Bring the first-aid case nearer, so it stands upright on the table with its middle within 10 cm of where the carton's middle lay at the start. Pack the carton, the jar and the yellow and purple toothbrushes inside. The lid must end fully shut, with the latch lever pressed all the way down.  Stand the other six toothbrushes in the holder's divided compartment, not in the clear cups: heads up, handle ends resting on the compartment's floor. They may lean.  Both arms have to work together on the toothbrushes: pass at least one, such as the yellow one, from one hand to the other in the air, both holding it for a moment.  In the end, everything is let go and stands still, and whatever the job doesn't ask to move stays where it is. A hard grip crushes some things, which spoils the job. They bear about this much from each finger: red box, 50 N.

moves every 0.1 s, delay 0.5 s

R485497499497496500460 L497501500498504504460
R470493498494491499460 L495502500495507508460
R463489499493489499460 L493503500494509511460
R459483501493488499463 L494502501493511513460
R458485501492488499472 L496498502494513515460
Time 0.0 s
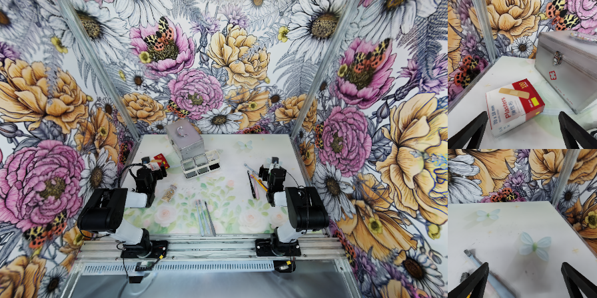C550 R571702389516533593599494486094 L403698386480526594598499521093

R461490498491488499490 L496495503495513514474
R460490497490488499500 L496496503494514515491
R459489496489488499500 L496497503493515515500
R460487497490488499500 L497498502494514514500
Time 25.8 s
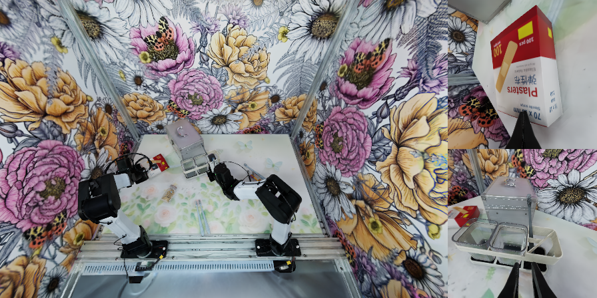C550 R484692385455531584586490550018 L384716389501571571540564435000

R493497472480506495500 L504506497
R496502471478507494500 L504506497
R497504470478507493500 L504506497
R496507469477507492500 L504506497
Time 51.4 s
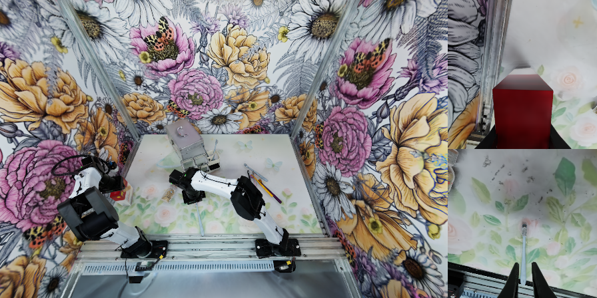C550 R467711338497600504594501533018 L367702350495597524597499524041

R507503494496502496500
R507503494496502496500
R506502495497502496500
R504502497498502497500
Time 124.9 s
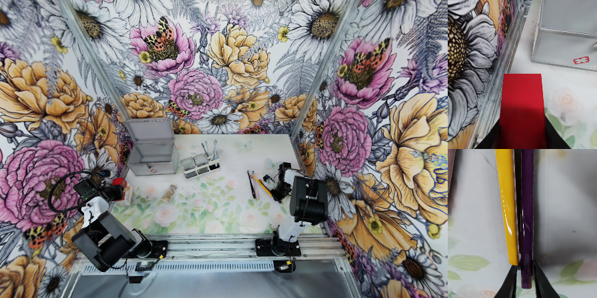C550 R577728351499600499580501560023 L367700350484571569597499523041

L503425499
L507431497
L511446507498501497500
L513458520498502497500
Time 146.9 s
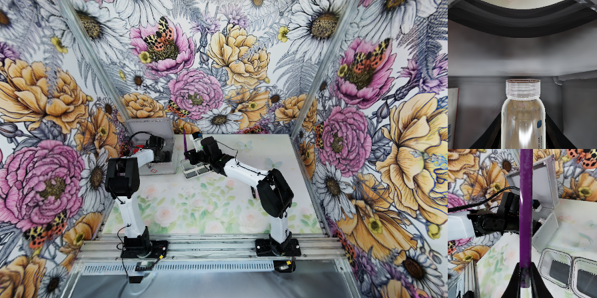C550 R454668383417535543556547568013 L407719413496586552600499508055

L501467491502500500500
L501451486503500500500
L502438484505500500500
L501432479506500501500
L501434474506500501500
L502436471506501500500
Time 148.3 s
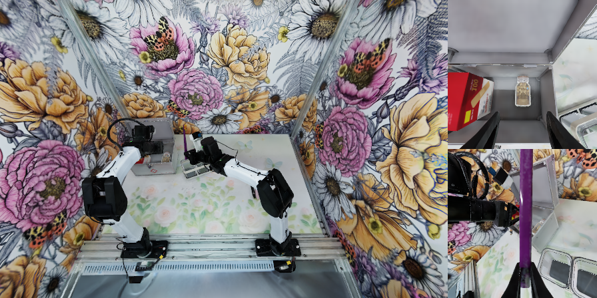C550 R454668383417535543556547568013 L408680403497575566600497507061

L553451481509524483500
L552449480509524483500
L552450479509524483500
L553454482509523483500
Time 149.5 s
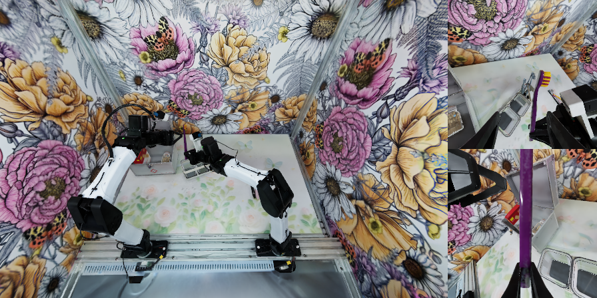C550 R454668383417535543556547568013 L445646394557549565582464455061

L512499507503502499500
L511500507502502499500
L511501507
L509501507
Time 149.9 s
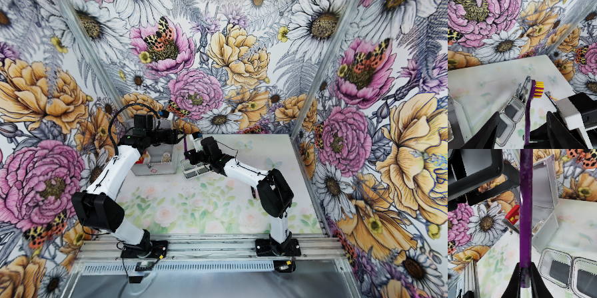C550 R454668383417535543556547568013 L451647397561547564579462452061

L507499505
L505497504
L504496503
L504497502
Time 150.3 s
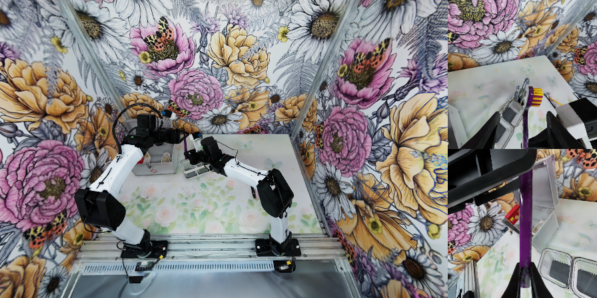C550 R454668383417535543556547568013 L453647398562546564578462451061

L504498502
L504498501
L504499501
L503499500
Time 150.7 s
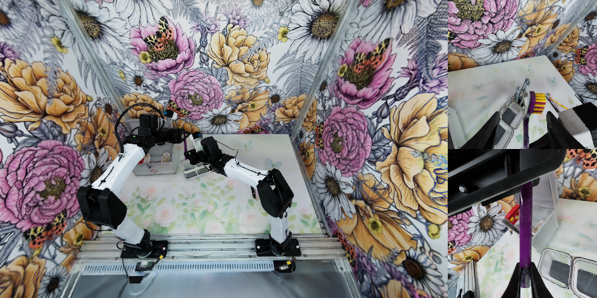C550 R454668383417535543556547568013 L454648400562546564578462451061

L502499500
hold
hold
hold
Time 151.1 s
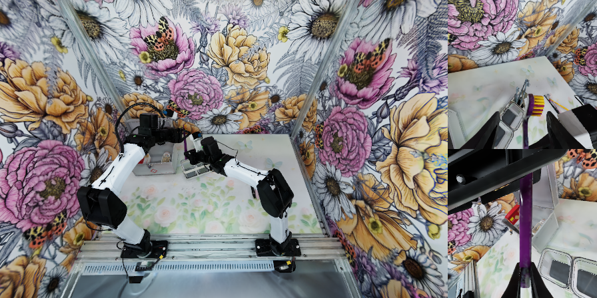C550 R454668383417535543556547568013 L454648400562545564578462451061

L501500499500501500460
L501500499500501500460
L501500499500500500460
L500500500500500500477
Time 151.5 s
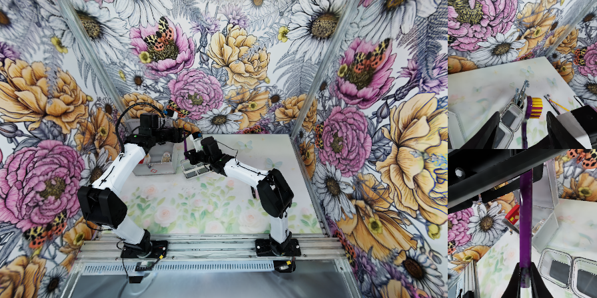C550 R454668383417535543556547568013 L455647400562545564578462450061

L500500500500500500489
L500500500500500499494
L500500500500500499494
L500500500500500499494
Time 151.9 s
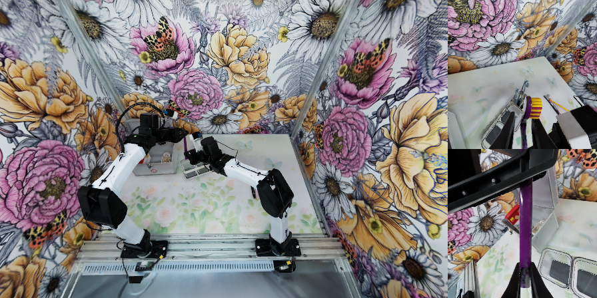C550 R454668383417535543556547568013 L455647400563545564578462450022

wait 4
R500500500500500500514
R500500500500500500512
R499500500500500500511
L499503499
L498505499
L498504499
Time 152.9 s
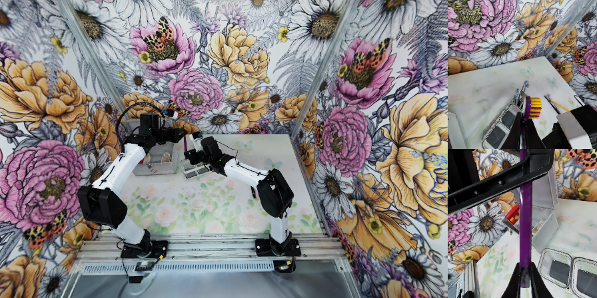C550 R454668383417535544556547568013 L455647400563544564578463450006

R513496493 L498503499
R525491486 L499502499
R528489484 L499502499
R532485485 L485505504500497505494
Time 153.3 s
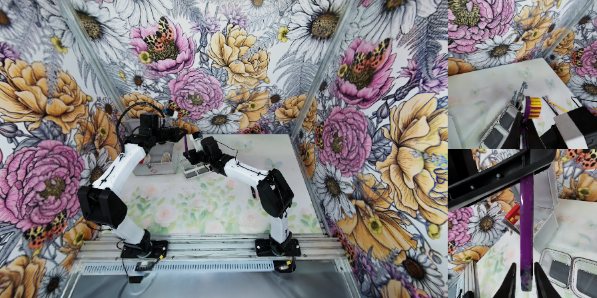C550 R454668383417535544556547568024 L456646400564543564577461449006

R535491485 L471508509500494509494
R539500482 L460510513500492511494
R540503481498498497500 L453509516500490513494
R540502481499498497500 L453508518501491513494
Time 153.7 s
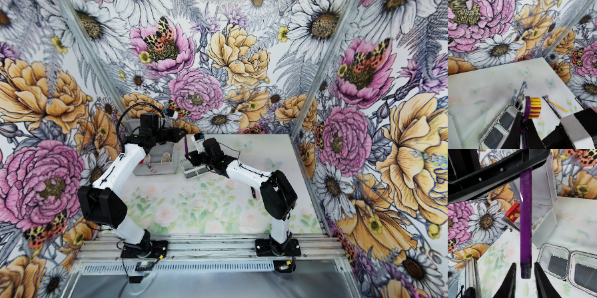C550 R456668381417536543556547568024 L456647400564543564577461449006

R541503480499497496500 L455507518502491514494
R527507485498497496500 L468505513501494510494
R527513487496496493500 L468505513501494510494
R530521488495496491500 L465504514501494511494
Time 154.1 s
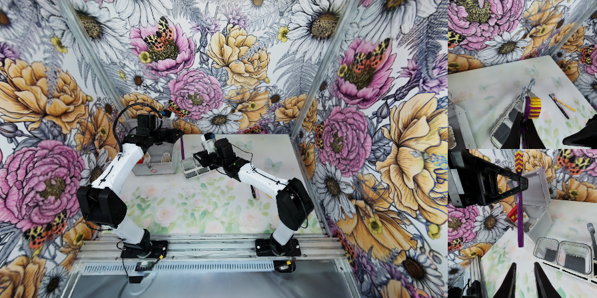C550 R468662377417533545556548567024 L450649401560547565580465452006

R539527486493496488500 L458505517502492512494
R530523488494497490500 L466503514502493510494
R526525489493495488500 L465504514501493510494
R527533490491495485500 L463504515501493511494
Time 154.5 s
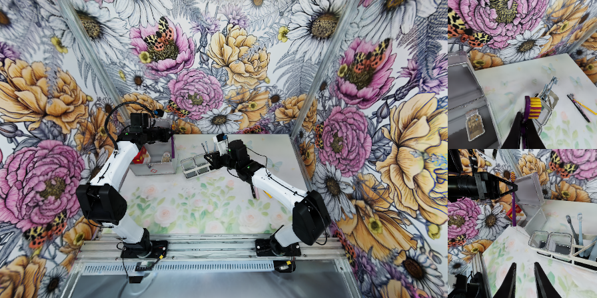C550 R482658372418533546557548567024 L436653406547553570588475460006

R532538490489495482500 L456504517502492512494
R537536492489496481500 L452506518502491513494
R535532491490494482500 L451506518501490514494
R533529491491494483500 L453504519502491514494
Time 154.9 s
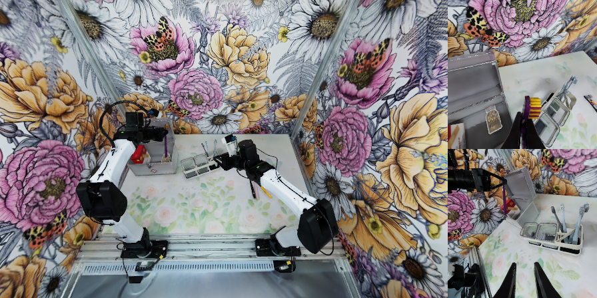C550 R492661371420539546560546565024 L427655409538557573592483466006

R534533491489493482500 L459510517501492513494
R535537491488493481500 L464517514500494512494
R533536492488494482500 L470519514501495511494
R534536491487494481500 L479524512500497509494
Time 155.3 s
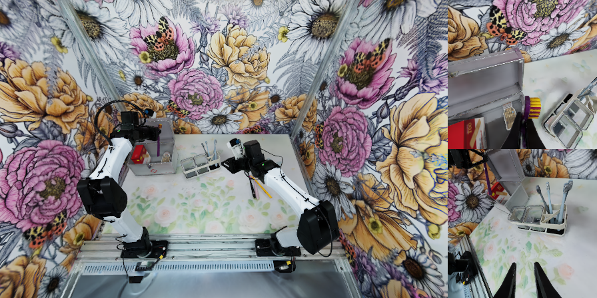C550 R504670370428555541567541562024 L414658413525560576596494473006

R536536491487495481500 L487530509499498507494
R536533492488495481500 L493531507498500505494
R538534491488495481500 L496533507498500504494
R538534491487495480500 L498532508499501504494
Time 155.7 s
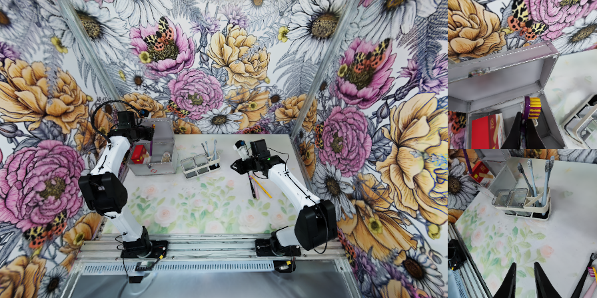C550 R515677370437569536572535560024 L404662417513563577598505479006

R537532492488495481500 L499530507499501503494
R538533491487495481500 L499530507499501503494
R540533490487495481500 L500530507499501503494
R538531491487496482500 L501528507499501504494
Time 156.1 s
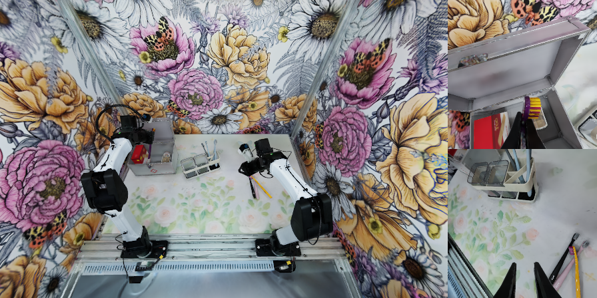C550 R526685369449581528576528559024 L401671417509566575598509480006

R539531491487496482500 L503528507499502504494
R540531491487496481500 L503527506498502504494
R539529491487496482500 L503525506499502504494
R538528490487496483500 L502525505498501504494
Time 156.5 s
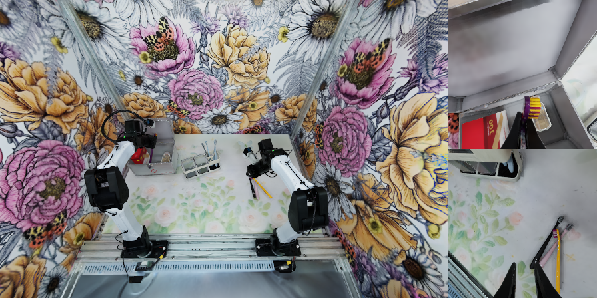C550 R537694369463591520579519558024 L400681418508568572597511479006

R534525490487496484500 L502523504498501504494
R531522491488496486500 L502521504498501503494
R526520490488496488500 L501518504499501503494
R521516490489497490500 L501515504
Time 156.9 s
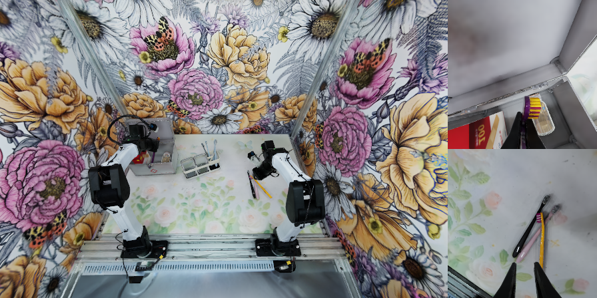C550 R547701369477596514581511558024 L401688418508570571596512477006

R513511490491497493500 L501516503499501502494
R507507491492497496500 L502516503
R504505491493498498500 L502516503498501502494
R502505491493498499500 L502516502498501502494
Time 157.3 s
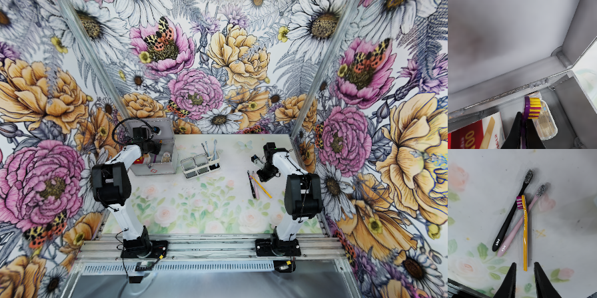C550 R558709369493600507581502558024 L402695418507573568596514475006

R502505490493498499500 L502515503498501503494
R502505490493498500500 L502515502
R501505491493499500500 L502515502
R501503493495499500500 L501513502
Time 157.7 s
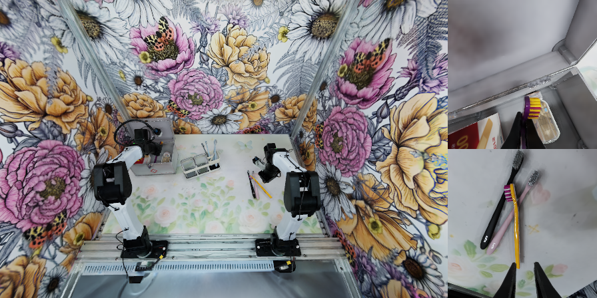C550 R561711369499600504581498559024 L402698418507573568595515474006

R500501495497500500500 L500509503
R500500497 L500507503
L500506502
L500506502
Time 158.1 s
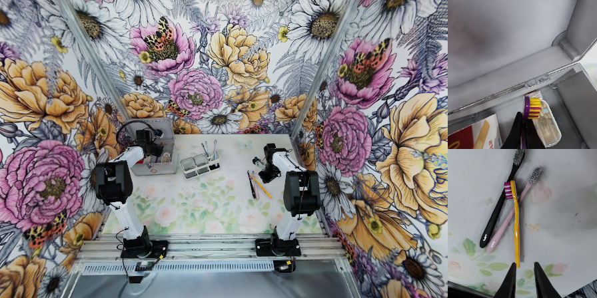C550 R562711368500600502580499560024 L403701418507574567595516473006

L500506502
L500506501
L500504501
hold
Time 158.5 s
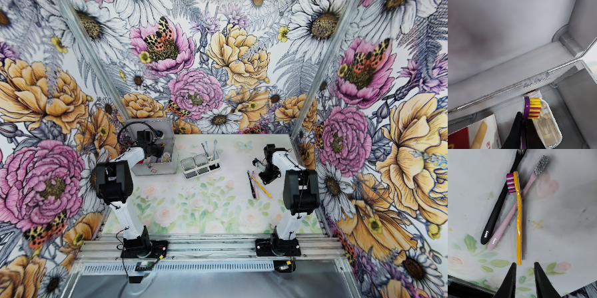C550 R562712367500600498579501561024 L403703418506574566595517472006

hold
hold
hold
R497514498 L500499500500500500524
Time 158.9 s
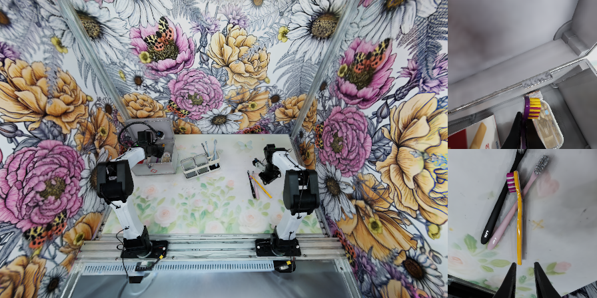C550 R562712367500600498579501561024 L403704419506575566595517472006

R495528494 L500499500500500500524
R495528493 L500499500500500500519
R496530495 L500486493
R496529501 L499473486
R495528500501501500500 L499469484
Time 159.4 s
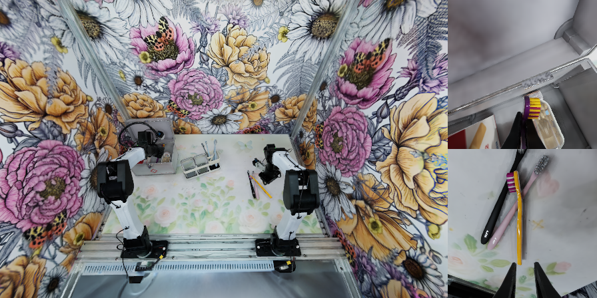C550 R562712367500600498579501561024 L403704419506575566595517472008

R496526498 L498456479
R496521500 L497449476
R497517500 L498455477
R497513498 L502455477500501498500
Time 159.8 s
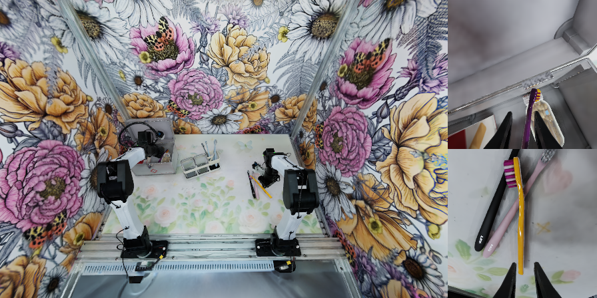C550 R562719365500600498580501560024 L403704418506575566595517472029

R497510497 L506454476500501495500
R497507496 L508454478501502494500
R497507495 L517451479502503490500
R497507494 L525451480503504487500
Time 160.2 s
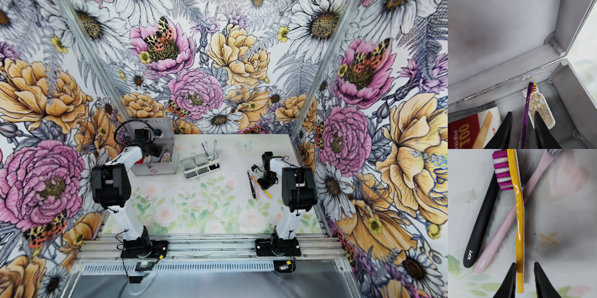C550 R562725365500600499580500560024 L403695414506575566594518472029

R497507494 L532452480503505483500
R498506494 L526463484502503486500
R499504496 L529462484502504485500
R500501498 L532459484503504484500
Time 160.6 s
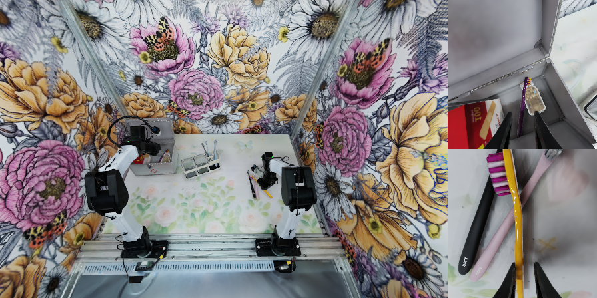C550 R562726366500600500580500559024 L405686409508575565594516470029

R500500500 L536454481503505482500
R500500500 L529458484504504485500
L530455484504504485500
L531456483503504484500
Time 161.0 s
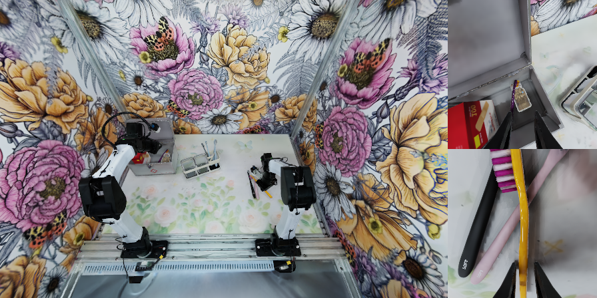C550 R561728365500600499580501560024 L411677405518573566594506467029

L536453481503505482500
L528459483503505485500
L528457482504505485500
L530456482504505484500
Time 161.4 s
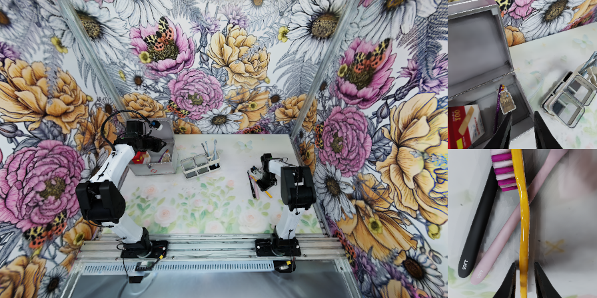C550 R561728365500600499580501559024 L420670402530569566593495463029

L534454480503505483500
L529457482504504485500
L524458484504504486500
L519462486504503487500
